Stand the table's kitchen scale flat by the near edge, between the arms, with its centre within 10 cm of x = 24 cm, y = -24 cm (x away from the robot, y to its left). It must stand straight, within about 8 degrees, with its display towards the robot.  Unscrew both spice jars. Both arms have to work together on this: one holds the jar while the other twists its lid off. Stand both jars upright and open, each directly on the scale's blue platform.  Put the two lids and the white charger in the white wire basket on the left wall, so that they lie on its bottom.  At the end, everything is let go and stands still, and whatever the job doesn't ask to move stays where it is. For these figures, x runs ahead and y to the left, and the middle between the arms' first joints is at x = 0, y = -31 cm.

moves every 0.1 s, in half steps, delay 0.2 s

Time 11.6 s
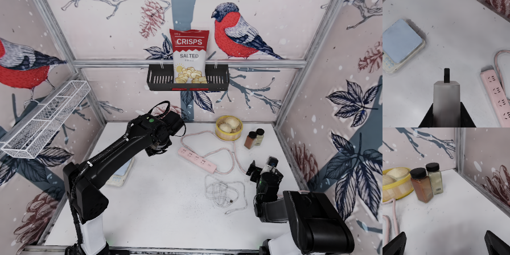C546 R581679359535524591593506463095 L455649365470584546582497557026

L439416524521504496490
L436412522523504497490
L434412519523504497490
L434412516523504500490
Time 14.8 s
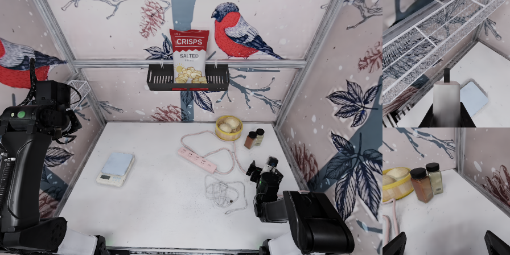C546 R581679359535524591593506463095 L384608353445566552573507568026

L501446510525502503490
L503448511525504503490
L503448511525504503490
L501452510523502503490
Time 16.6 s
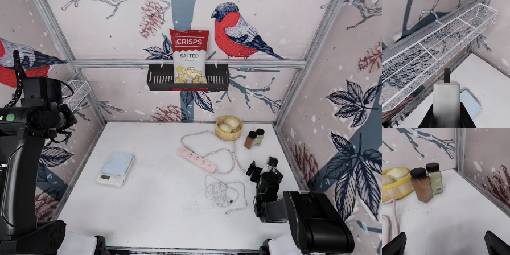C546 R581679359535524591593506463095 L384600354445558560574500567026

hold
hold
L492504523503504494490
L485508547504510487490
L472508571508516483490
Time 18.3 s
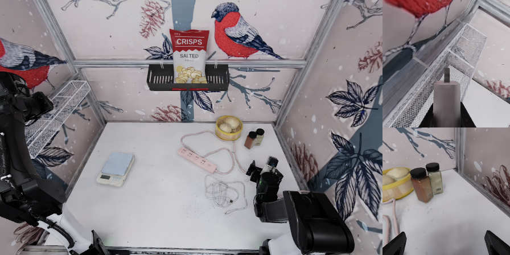C546 R581679359535524591593506463095 L356605382478556580585472544026

L501538513491514492490
L503540503489508492490
L503540497486506492490
L500530497490504493490
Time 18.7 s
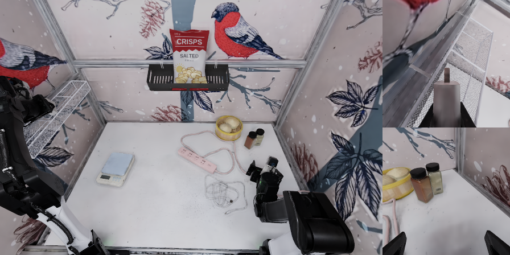C546 R581679359535524591593506463095 L353612386486559580587470538026

L500522497491504494490
L500506497497504497517
L500496497501502499517
L501494499501502499515
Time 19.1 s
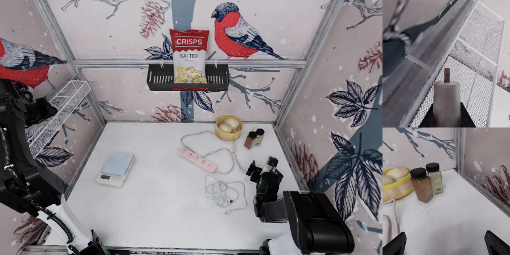C546 R581679359535524591593506463095 L353617386488564576587470539026

L500496497
L500496497
hold
L500504500
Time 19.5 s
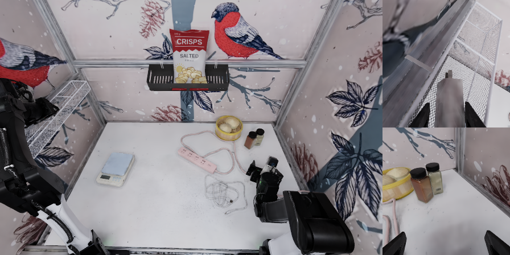C546 R581679359535524591593506463095 L354616386489563577587470538041

L500506500
L503474500510500504500
L506444500520500508500
L521418496528500511500
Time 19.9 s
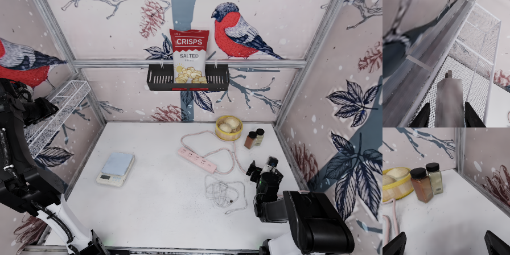C546 R581679359535524591593506463095 L354615386489563577587469538041

L537396488535500515500
L547390484535500515500
L564404481530500513500
L579430485523500508500
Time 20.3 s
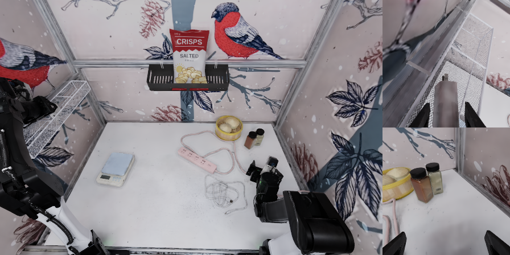C546 R581679359535524591593506463095 L354611385487558581588469536041

L586468481511496503500
L583484478507492501500
L571502477501486496500
L559516477499480490500
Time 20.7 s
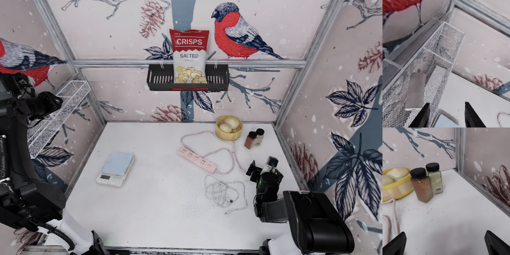C546 R581679359535524591593506463095 L368604383489551585590469530041

L542534486490472482509
L530552490484468476509
L517564494477462475510
L510584496472460472506
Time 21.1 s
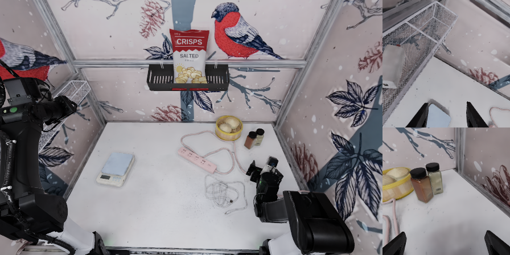C546 R581679359535524591593506463095 L379608382489556582587465536047

L507594496466458472509
L506600497462458473506
L507598490462456476509
L510588484465454482506
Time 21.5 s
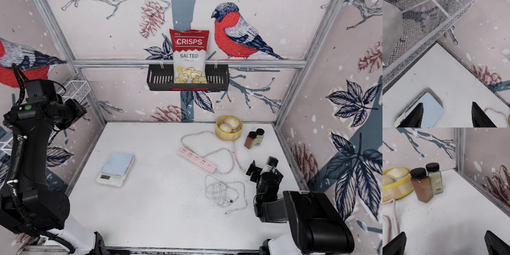C546 R581679359535524591593506463095 L382619382486568572575460553058

L511578477465452487509
L511572474465452490506
R499506524494502506500 L511572472465450496510
R499512547487504510500 L510576465462450499507
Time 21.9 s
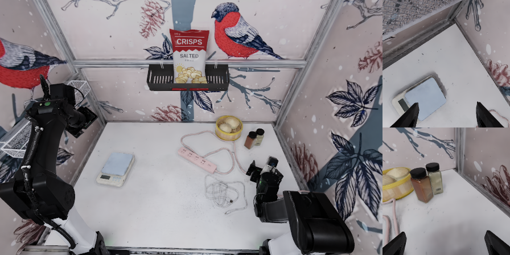C546 R581679359535524591593506463095 L385634382483582554560465572069

R498516574483508514500 L510572459462450504510
R495522582479510518500 L507568459463450509507
R491534578472514520495 L498570456463450512510
R490540572468516521495 L491574455462452513507
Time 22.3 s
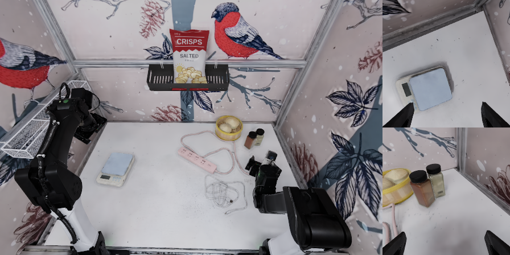C546 R581678367535528590592508462095 L389646380477591534543478588081

R488540569465518519495 L474576458465458510507
R486542568462520519500 L464576462469466506500
R482540564458524517500 L455572469476476499500
R479536558456526516500 L448570471479484493500
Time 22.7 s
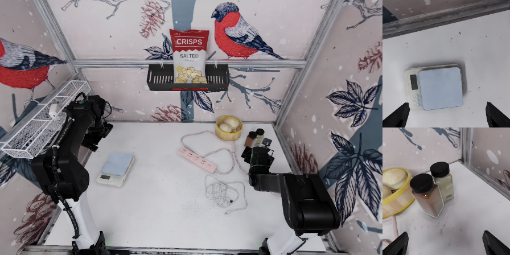C546 R579680382536541584589513456089 L389659377472595514526493596092

R486534528463522512500 L457556475483488494500
R487532513465524507495 L469552480487496490500
R490532501462524504495 L479548485489500489500
R487522513466524503500 L482548485490502487500
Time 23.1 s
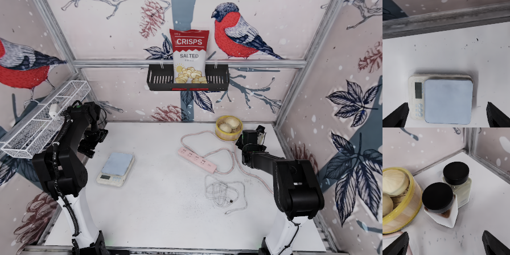C546 R575680394538555574584513447088 L381667375474597505516499599092

R487514507472520500500 L482544485490502490500
R492514497473518499500 L484542482491502492500
R496516490475518497500 L489536483491502492500
R496512490479516496500 L491532483491502494500
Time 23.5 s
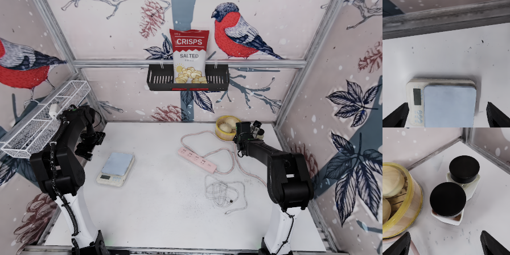C546 R572681399542565564579509439084 L378672375480598504516499599092

R496508490482514496500 L491528483491502494500
R494506492483514494500 L493530482490502496500
R496504496486512494500 L491532480489500494500
R496504496486512494500 L491532480489500494500
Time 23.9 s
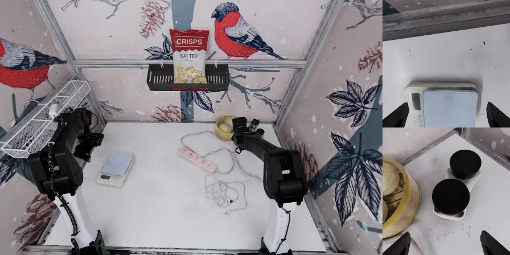C546 R571681399544570556576505435084 L376675375484599506517497599092

R499506493489510494500 L496528479490500496500
R503506492490508493500 L500522480490500499500
R504508490493506493500 L506518480490500499500
R503506494493504493500 L504512482490500501500
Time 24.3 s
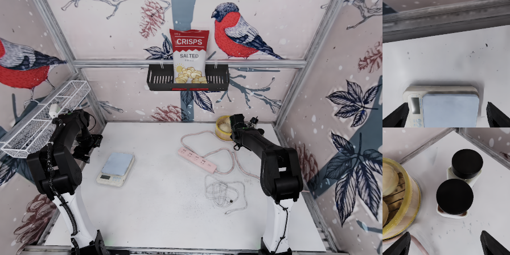C546 R570680400546572552573503432084 L374677375487599505517497599092

R503504497496504493500 L504512482490500501500
R501504499497504494500 L503512480490500501500
R501504499497504494500 L503512480490500501500
L501508484493500501500
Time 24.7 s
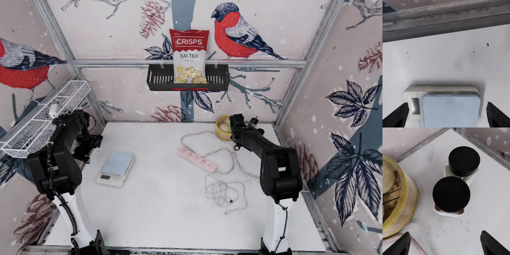C546 R570681399547572550573500431084 L374678375487599505517497599092

L500502489494500503500
L499498493
L499498496
hold
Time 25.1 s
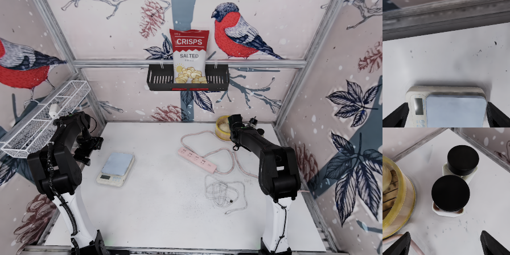C546 R570681398549572549572498430084 L374679373487599502517500599092

hold
hold
hold
R506516508507502496495 L497522503501502499500
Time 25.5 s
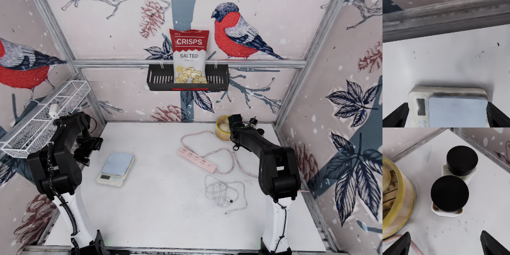C546 R570681398550572549572498430084 L374679372486599501517502599092

R514532517511504489495 L493544504501504499500
R524552524518506482492 L492570506501506499500
R533568524520506477495 L490582513503508500500
R541560527518506479491 L489582517506506500500
R544540535520504480494 L487580518507504501500
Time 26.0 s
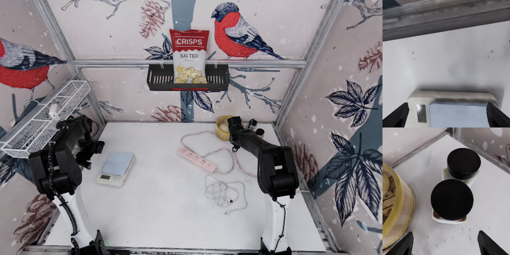C546 R572686401554567551570499428077 L375686371487599499518504598092

R545516537518502484493 L506562514507502499500
R544508529515502487500 L523546511508502497500
R535506515510502490491 L547526512506508491500
R525506506504500493493 L565512514506514486500
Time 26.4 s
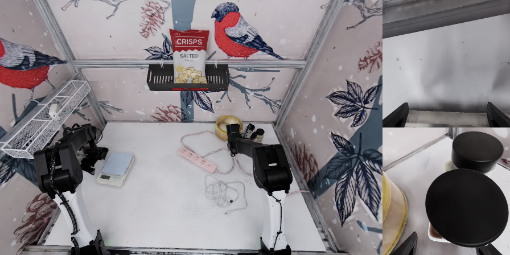C546 R576693406559558555569499428067 L375697370487599498520505598092

R516506499501500496490 L581498521506526483500
R513508496499498496494 L588498517503538480500
R511510494497500497491 L592496509501546482500
R513512493497500497494 L592494504500552486500
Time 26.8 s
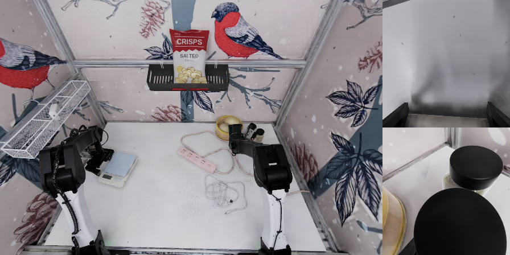C546 R578693408561555557568500427056 L382700371490599498527504596092

R511510494499500499460 L592492495500552489500
R507510496499500499460 L593488491501552490500
R501476496497500500460 L585488480503540492500
R497448494497500500460 L578488473503528492500
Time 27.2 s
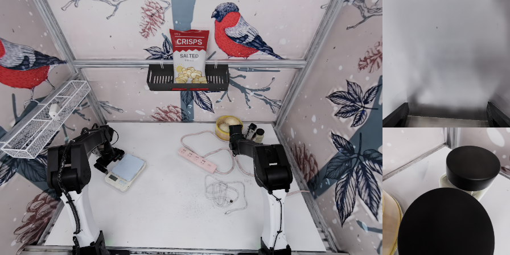C546 R579693407562554557568499427043 L394701372493600499549505587092

R497440494497500500460 L556488477504516493500
R496412493 L548488477506508491500
R493384499 L544488476506500491500
R492356506508500503490 L545486471506496491500
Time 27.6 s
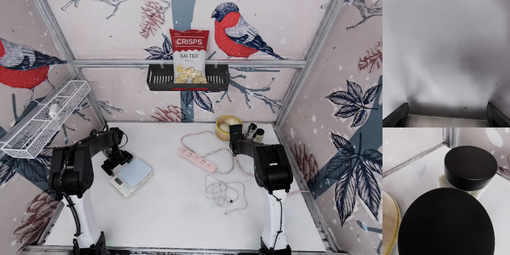C546 R579693406562555555568496427043 L404701368494600498561505579092

R490358513514500503490 L539486480504496493500
R485346513518498504490 L538486479504488493500
R479346507517496503490 L537486474507480493500
R473342504516496504490 L539486463507474493500
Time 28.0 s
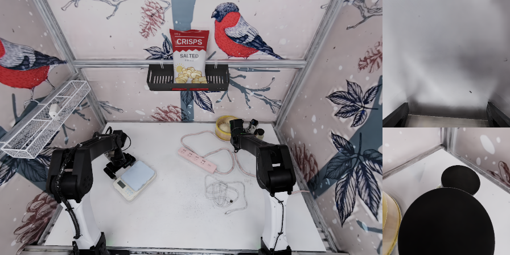C546 R580685405563558552568492427043 L408701363494600498561505579092

R473362504517496503490 L534486474506478491500
R446374500518490504490 L539486472507470493500
R424390495516484504490 L545486466507462493500
R431404496516486504490 L541486467506468494500
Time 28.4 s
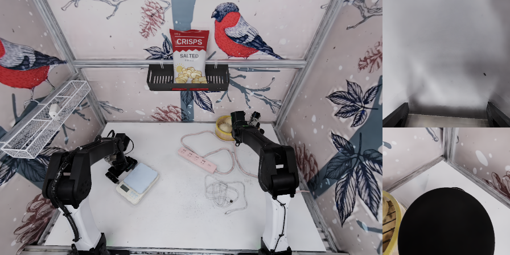C546 R578673406562558553569492428043 L412701358494600498553505584092

R422410496517482506490 L547486467506462494500
R419414496520482506490 L549488464507456493500
R411416491520478506490 L561490456507448493500
R400424485517476506490 L569486456507444493500
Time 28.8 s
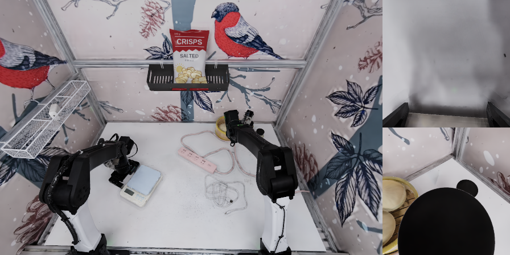C546 R569670404558559557574491433043 L417701352493600498540505591092

R397430482517474506490 L572486464507442493500
R398430484518474507490 L573490466506442491500
R404432481520476508490 L576490474506452491500
R404428481520476508490 L579490483504462493500
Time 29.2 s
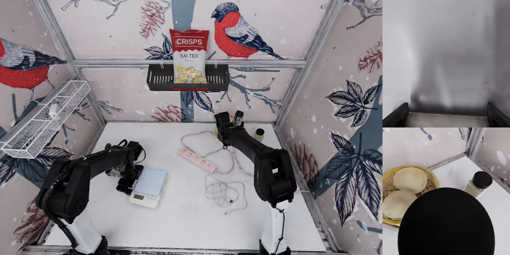C546 R555669401551559563581490443043 L426700345492600498519504598092

R404426478521476510490 L571490491503474492500
R402426476520474511490 L562490497503482492500
R404428472520474511490 L542490503503486492500
R405428471518474513490 L528494503500490492500
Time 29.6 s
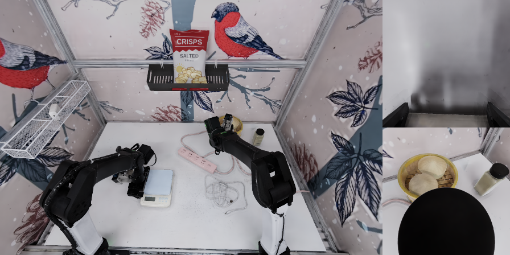C546 R541669397543559568588490453043 L436700342492600499505502600092

R414430471518476513490 L511468503499494493500
R421430472518478513490 L503438506499498493500
R431432476518482513490 L497420506499500493500
R428432471518480513490 L493410501500516492500
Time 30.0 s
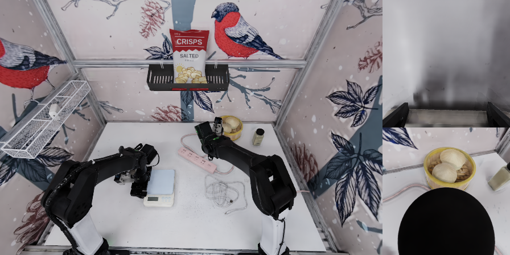C546 R529669391534559573593490465043 L439698342492600499501501600092

R419434465517476514490 L487406499500532492500
R412434455517474514490 L490420499497546492496
R408434454517472514490 L497436500497554492500
R409434450518472515490 L500452497497558492495
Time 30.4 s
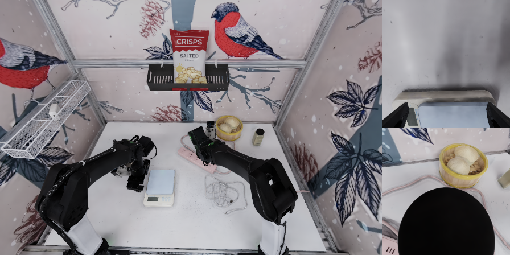C546 R520669385527560576596490474043 L438687345493600501509499600092

R413436448516474515490 L501456499499558493500
R418436447516474515490 L503454503501558493495
R418436447516474518490 L503448508504558490500
R419438442516472518490 L503448508504560490495
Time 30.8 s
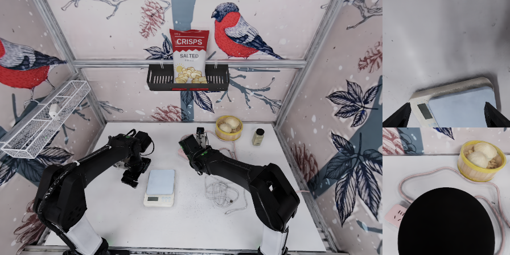C546 R508669376516560579599490488043 L437682345494600500535502594086

R422438440514472517490 L501448510506560491500
R422438437513472518490 L503448508506560491500
R423440435513472518490 L503448508506560491500
R426440432511472520490 L501446507506560491494
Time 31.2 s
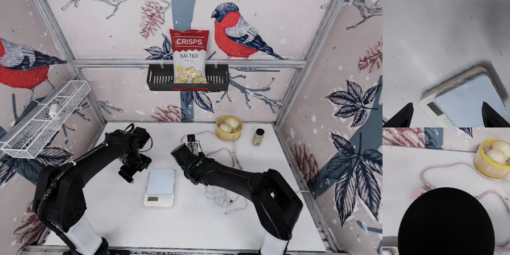C546 R498670367505560580600490501043 L436678347495600501559502581081

R429444432511472520490 L501446507507560493494
R435444435511472520490 L501448504507560493494
R440444438511474520490 L501448504508560491500
R456442459511482520490 L501446504508558491500
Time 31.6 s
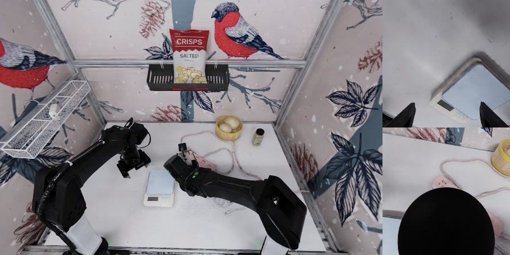C546 R489670356493560580598491515043 L436673348497600502579501561075

R466438480511490520490 L501444507510558493500
R476436496510496521490 L503444506510560493494
R480438497510496521490 L503444506510560493494
R482438499510496521490 L501446504510560493494
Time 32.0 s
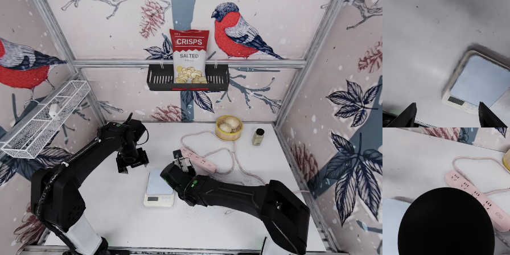C546 R485671349487560579597491523043 L435669349498600504593501537072

R482438499510498521490 L500446503513560493500
R482446499509498517490 L500446503513560493500
R484464499506498511490 L500444503513558493500
R487482499503498506490 L504452504511544491500
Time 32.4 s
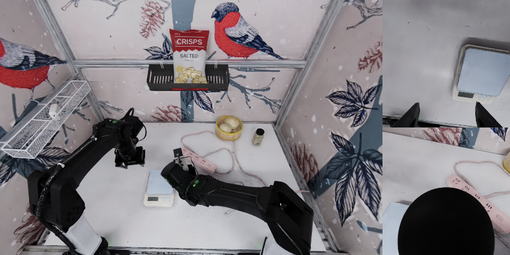C546 R484666349483557581597495523043 L434664350499600505600501510066

R493490501 L504456504510538493494
R494490503 L504458501510536493494
R494492503 L504456504511538494500
R496492501 L504456504513538493500
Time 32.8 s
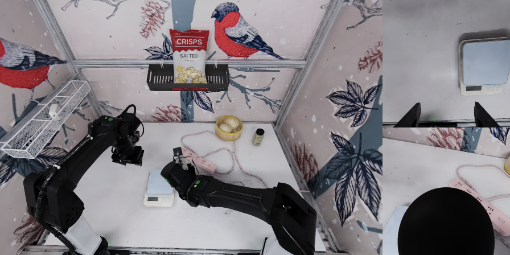C546 R483664349481555581597497524043 L433661350499600506599501488062

L503456503513538493500
L503460503513532493500
L504462504511522491500
L507466504510514490500
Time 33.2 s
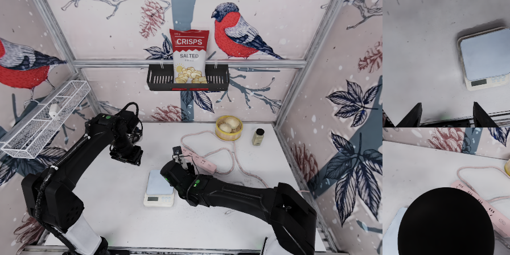C546 R482663349481555582597498524043 L433658350500600507596503471060

L507470504510508490500
L507474504510504490500
L508476503510502490500
L509476506510502490500
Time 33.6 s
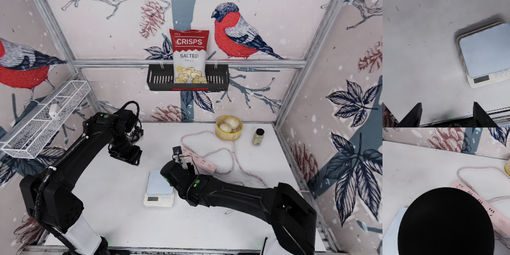C546 R482663349481555582597498524043 L432657350500600508593503464060

L509482506507500493500
L506490506504500496500
L503500503
hold
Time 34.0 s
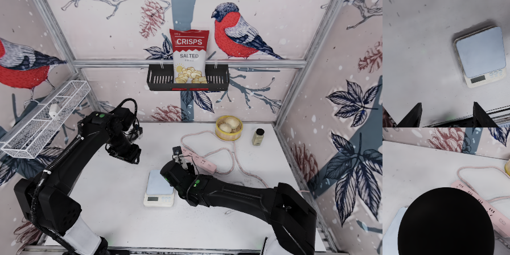C546 R482663349481555582597498524043 L433654350504599511593501463060

hold
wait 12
R479506507
R458510512
R434516516
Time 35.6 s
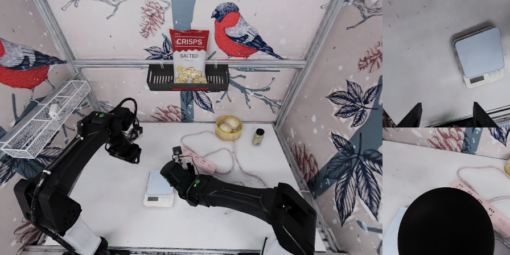C546 R482663349481555581597498524043 L434653350504599511593500463060

R424532517
R428546516
R435548517499506496490
R439550516499508496490
